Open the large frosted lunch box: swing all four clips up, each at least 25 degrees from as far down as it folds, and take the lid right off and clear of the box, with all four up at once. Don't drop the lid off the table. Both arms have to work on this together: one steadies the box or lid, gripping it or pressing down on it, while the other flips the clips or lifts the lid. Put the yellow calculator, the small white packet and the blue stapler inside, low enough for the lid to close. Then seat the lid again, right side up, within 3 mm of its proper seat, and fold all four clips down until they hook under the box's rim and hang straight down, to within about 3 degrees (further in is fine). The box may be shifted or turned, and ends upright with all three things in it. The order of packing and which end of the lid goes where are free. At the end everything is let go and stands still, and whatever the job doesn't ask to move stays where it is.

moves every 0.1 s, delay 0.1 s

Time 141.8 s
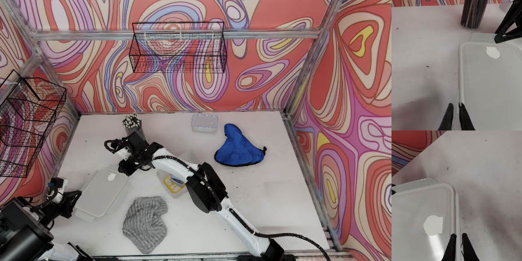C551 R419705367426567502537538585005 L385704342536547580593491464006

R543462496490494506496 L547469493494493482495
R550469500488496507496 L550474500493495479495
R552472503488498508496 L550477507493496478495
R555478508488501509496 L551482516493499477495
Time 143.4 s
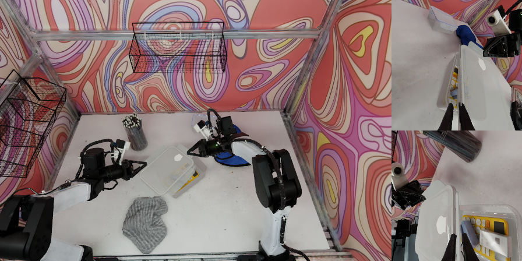C551 R494693375411544510544579544005 L452693365583535544556436447006

R535504502504512509496 L532504520503513497495
R529505502504510507496 L526504518504511498495
R524507502504508506496 L522505516505509499495
R514507503503504505496 L513505511505505499495
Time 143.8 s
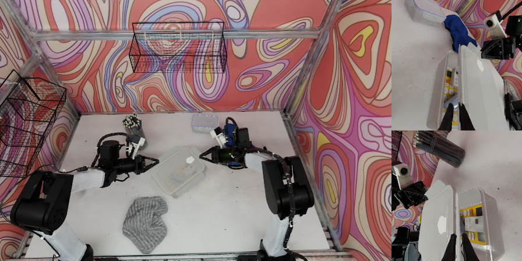C551 R505697374411540522546580538005 L461697370589533532546434441006

R506508503503501504496 L506506508505502499495
R501504503502499503496 L501503506504500499495
R500504503502499503496 L500502505503499500495
R500504502501498503496 L500502504
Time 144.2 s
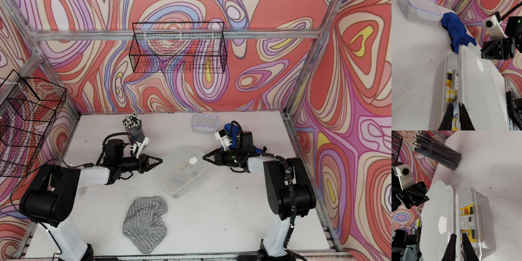C551 R507698374411539525546580538005 L463699371589532531545435439006

R500505502501498503496 L500502503
R500504502500498503496 L500502503
R500504502500498503496 L500502503
R500505501500498503496 L500502503
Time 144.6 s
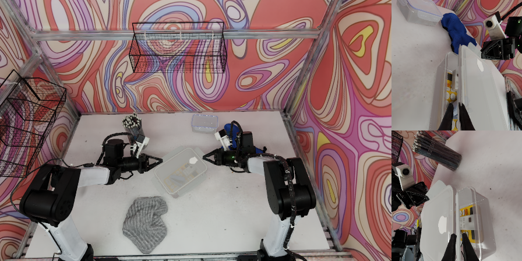C551 R507698374411538526546580539005 L463699371589532531545435438006

R500505501500498502496 L500502502
R500505501499498502496
R500504500
hold
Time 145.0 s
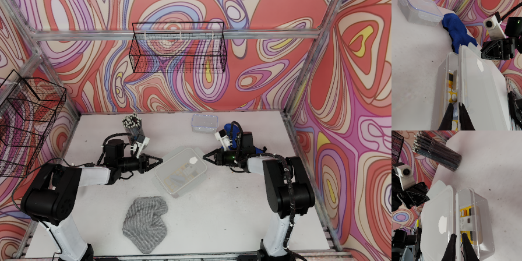C551 R507699375411537525545580539005 L463700372589533531545436438006

hold
L499498500
L499498500
hold
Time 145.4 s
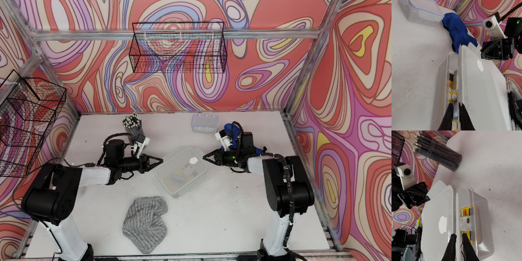C551 R507699375410537525544581539005 L463699372589532532545435439006

hold
R499500498
R499500498
R499500498
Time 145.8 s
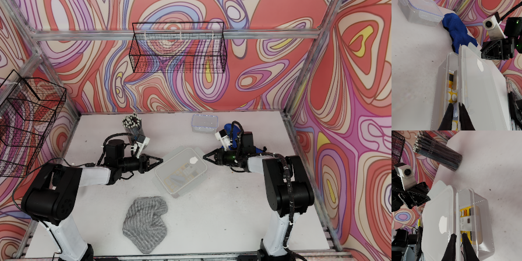C551 R507699375410537524544581539005 L463699372589532532545435439006

hold
R499502499 L499501501
R499504500501499500496 L500502501502499500495
R500508500502498500496 L500505501502498499495
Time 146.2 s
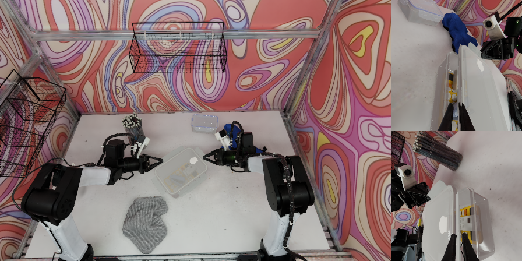C551 R507699375410537524543581539005 L463700372589532532545435439006

R501511501502498500496 L501509501502498499495
R501511502 L502509501
R502509503 L502507502
R502505503 L502503502
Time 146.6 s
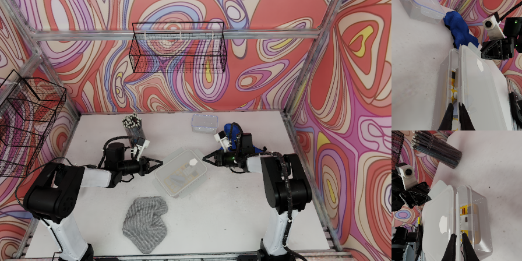C551 R507702375410536522543581540005 L463703371589532533546435440006

R502504502 L503501502
R502503502 L503501502
R502503501 L503501502
R502503501 L503501502
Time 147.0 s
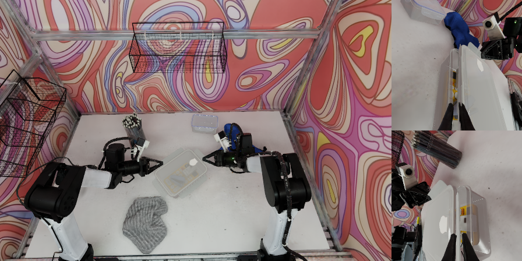C551 R507702375409536522542581541005 L463703371589531534546436439006

R502503501 L502501502
R502503501 L502501501
R502503500 L502500501
R503502501 L503500502500499501495
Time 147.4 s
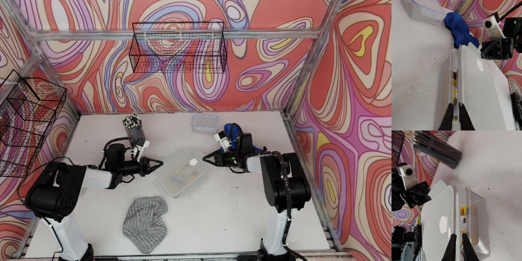C551 R507702375409536522542581541005 L463703371589531534546436439006

R503503502500500499496 L504500503
R505503504 L505501505
R506503505500500500496 L504501507
R505504506 L503500508500499503495
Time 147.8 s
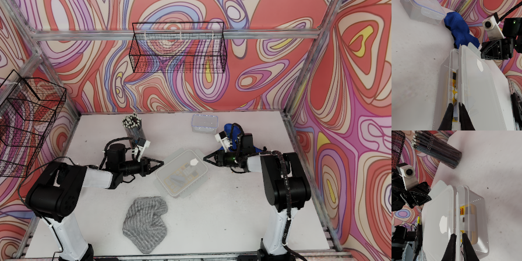C551 R508703376409535522541582540005 L464703371589531534546435439006

R503504507501500502496 L502500509500499504495
R501504508 L500499508500500504495
R499502508 L499498508501500503495
R497500509501500500496 L498498509502500503495
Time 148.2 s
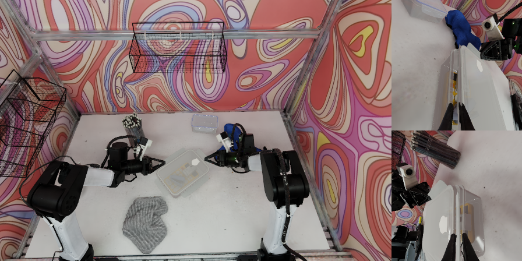C551 R509705377408534521539583539005 L465704372588534533547434441006

R496499510 L497497511503500502495
R496500509501501499496 L497498511502500501495
R496501508499501498496 L497500509501500500495
R496502506498501497496 L497502508499501499495
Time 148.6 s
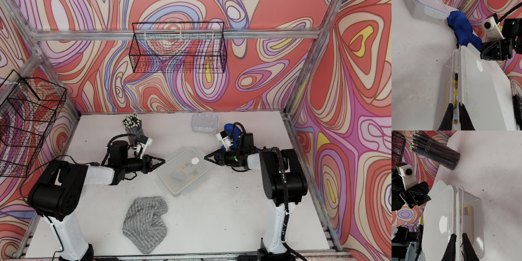C551 R509705378408533521539584539005 L465704374588534533548435441006

R497503506497501496496 L497504508498500499495
R497504505497501496496 L497506507497500498495
R497505504497501495496 L497507505496500498495
R497504504498500495496 L496506505497500498495
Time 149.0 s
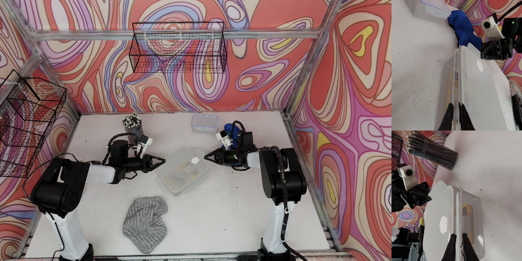C551 R509705379408535520540585536005 L465705375589533532546433442006

R498505504498501495496 L496507504497500499495
R498506503498501496496 L496507502
R498507501499501496496 L496508501
R498506501499501496514 L496507501498500501514
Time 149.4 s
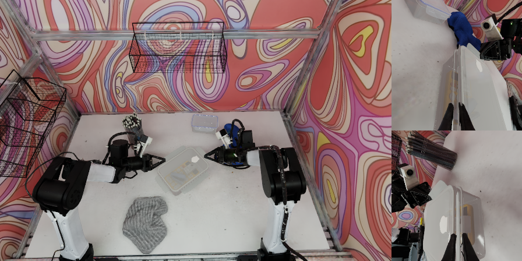C551 R509705380409536519540584535005 L465705376589532532545431443006

R498506501499501496512 L497507501498500501511
R498504501498501496514 L497505501498500501513
R498504501497501496505 L498500500
R498504500497501497500
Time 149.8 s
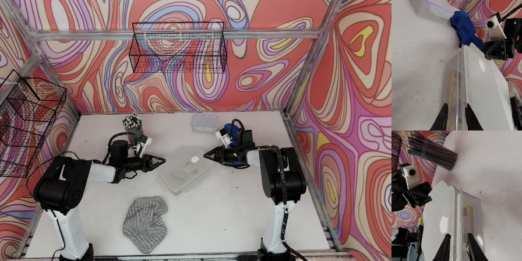C551 R509705381409536520541584537020 L464707376588534533547431445020

R498505499497501497500
R498506498497502497500
R498506498497502497500
R498506498497502497500
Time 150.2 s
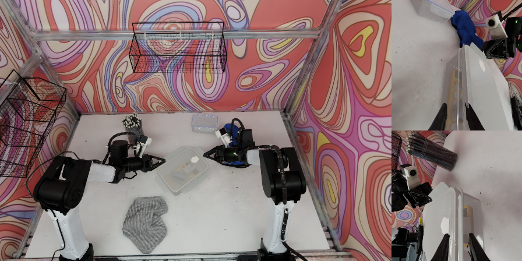C551 R509705381409537520542583537021 L464707376588534532547431445020

R498505498496501498500
R498504497497501499500
R499503498497501499500
hold
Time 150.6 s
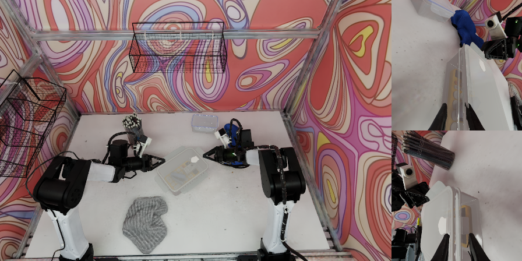C551 R508706381410539520543583535021 L463707376588534532547431445020

hold
hold
hold
hold
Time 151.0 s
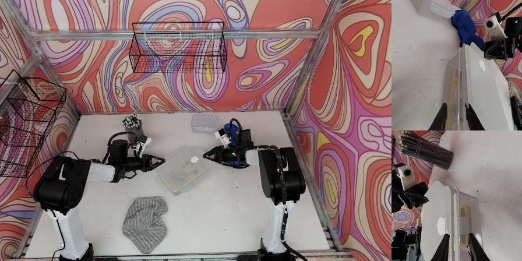C551 R508706381410539520544583534021 L463707376588534532547431445020

R500500499500500501488 L501499500500500499488
R500500499500500501488 L501499500500500499488
R500500499500500501485 L500500501500499500485
R500498501501499501492 L500500501500499500492
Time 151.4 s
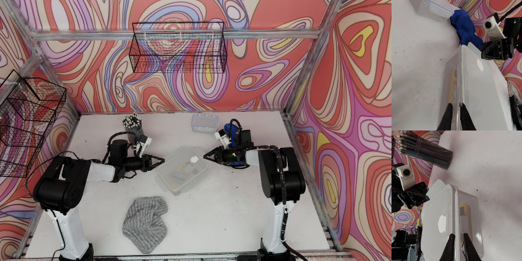C551 R508706380410539520544584533006 L463706376589534531546431444006

R501497501503500501496 L500499501501499501495
R501496501504500501500 L501497501502500501495
R502495501505500502500 L502495502504500502495
R503494501506500503496 L503492502505501503495
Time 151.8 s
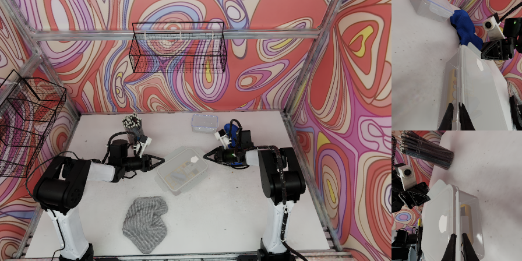C551 R508706380410538520543584533005 L463706376589534531546431444006

R504495503506500503496 L504491503505501503495
R504495504506500503496 L504491505505501504495
R502497505504500502496 L503493507504500503495
R502498506503499501496 L502495508503500502495
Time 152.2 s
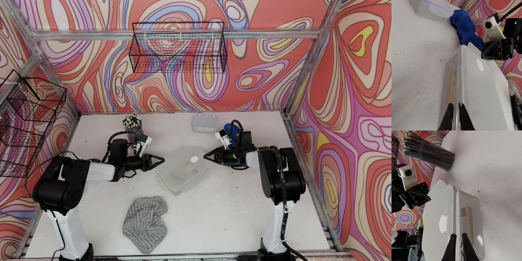C551 R508706381409536521542584534005 L463706377588535531547432443006

R502500505502499501496 L502497507501500501495
R502502505500499500496 L502499507500499501495
R502503505 L502501507499500500495
R502504505498499499496 L502503506
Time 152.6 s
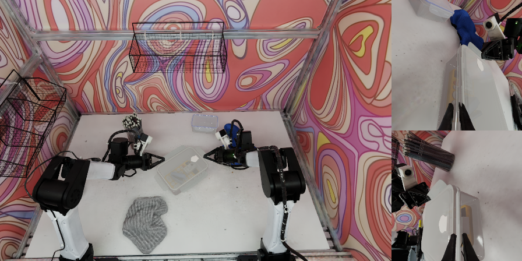C551 R508706381409537521542584533005 L464706377588536531547432444006

R502505505 L503504506499500499495
R502505504 L503504504
R502505503 L503504504
R502505503 L503504503
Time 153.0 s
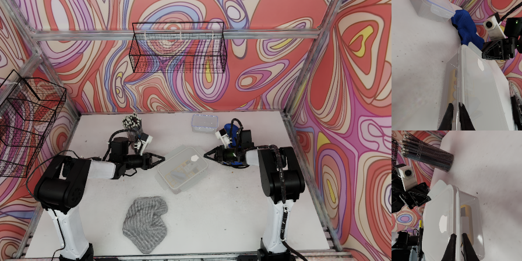C551 R508706382410537521542585532005 L464706378588535531547432444006

R502505502500499500514 L503504503499500500514
R501504502500499500512 L502503503499500500511
R501503501500499499514 L502502502499500500513
R501497501500500500505 L503497502
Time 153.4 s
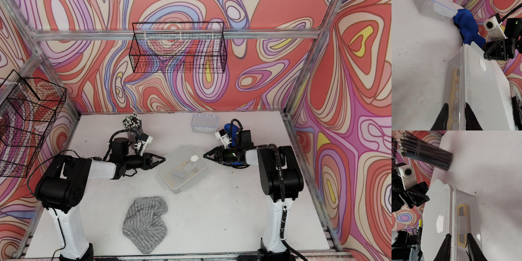C551 R508708382409537519542585533018 L463707378588536531548431446017

R501497501 L503496502
R501497501 L503496501
R501497501 L503496501
R501497501 L504496501
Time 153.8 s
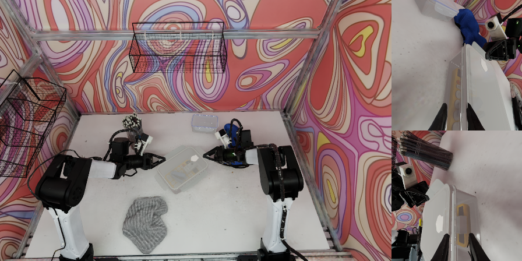C551 R508708382409537519542585533021 L463708378588537531548431446020

R501497501 L503496501
R501497501 L503496501
R500497501 L502497501
R500497501 L502498500
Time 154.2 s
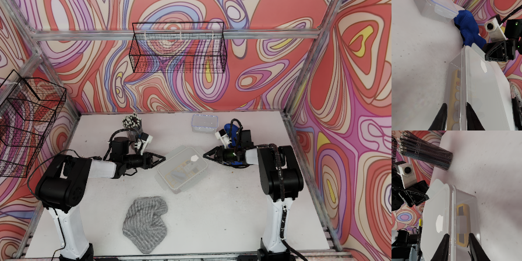C551 R508708382409537519542585533021 L464707379588536532548431446020

R500497501
R500497501
R500497501
R500497501
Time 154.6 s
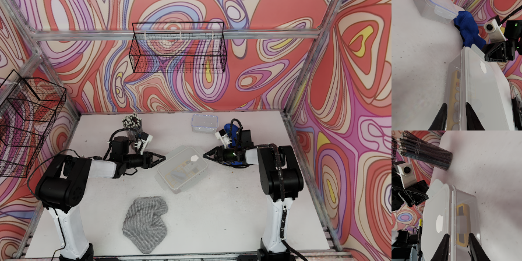C551 R508708382409538519542585532021 L464707379588536532548431446020

R500497501
R504494503504500497500 L498497501504500503500
R509492506507500495500 L497495502508500506500
R508481503517497488500 L495490502518502514500
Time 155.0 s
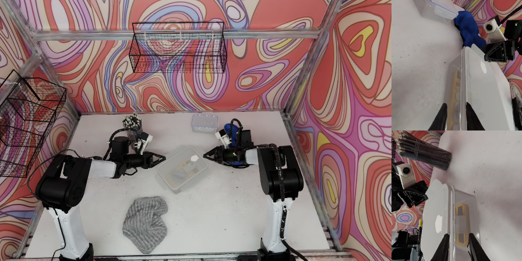C551 R509708382410539519543584532021 L464707379588537531548432445020

R507472500525493482500 L494483501527504522500
R498466489534485477516 L495478496534510532500
R491466481539478474516 L498476490538515538500
R485478472539471473531 L500479482534524542506
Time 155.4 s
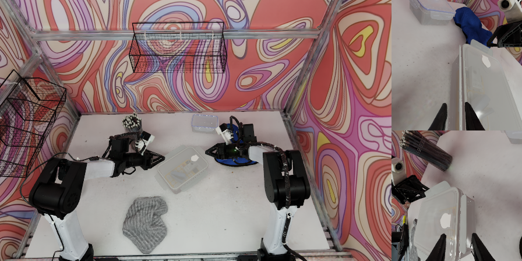C551 R510697382416548525553563557036 L464702379581546536555461426020

R485489468538468472523 L498487475527530545506
R493501472536468474534 L496493470517537544513
R499507476534468476522 L493498464509542544510
R503511483529471481522 L492501462500543538519
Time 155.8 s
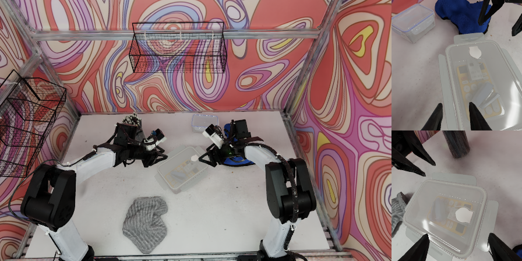C551 R506694373423560520542525587079 L467692376570566527534503406034

R504513487524475484511 L492510460493543534514
R503510492518481489506 L487526460489532525540
R501509494512486493500 L483532459489521518540
R499507495507490496500 L482529465491511511526
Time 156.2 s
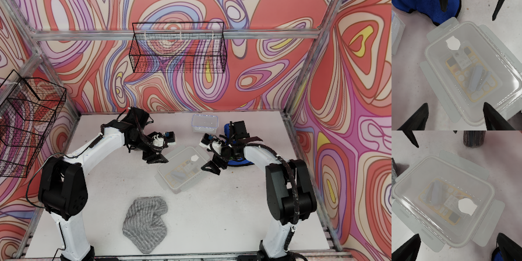C551 R508698371427566518526502597090 L468693371558582505500506400083

R498505495503493498500 L485525477494506507506
R498505495501495499500 L489517485496503505500
R498505496500497499500 L492511489497502504500
R497504496 L494508491497501504500
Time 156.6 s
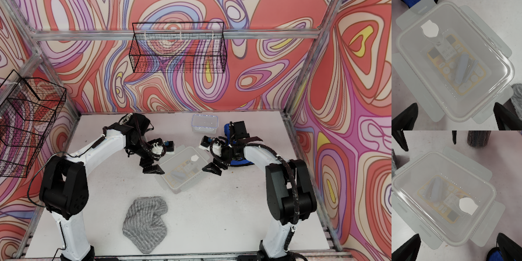C551 R508698371427566518522498597090 L466698367555583500496503400089

R497504496 L494507491497501504500
R498504496 L494507491497501503500
R498504497 L494507491497501503500
R499504497 L494507491497501503500
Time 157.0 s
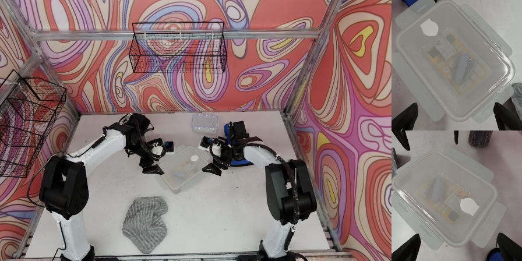C551 R508698371427567517521498598090 L466698367554584500495503400089

R499503498 L496505493497501503500
R499503499 L497502496
R500503499 L499501498
R500503499
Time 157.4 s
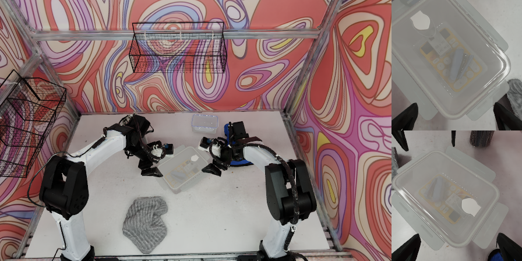C551 R508698370428567516520498598090 L464699365552585497494500400089

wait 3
R499502500 L500502501500499500500
R498504500499500500500 L499504502
R497509499 L498509502
R496513500 L498515501
R501514500 L494516501
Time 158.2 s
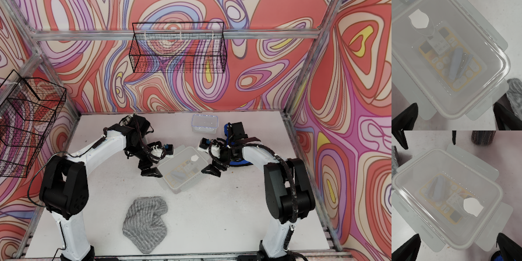C551 R507701370428567515519500598090 L464701364552586497494500400089

R505513502 L489513503
R506513504 L489512505
R505513505 L490513506
R505516504 L495515504
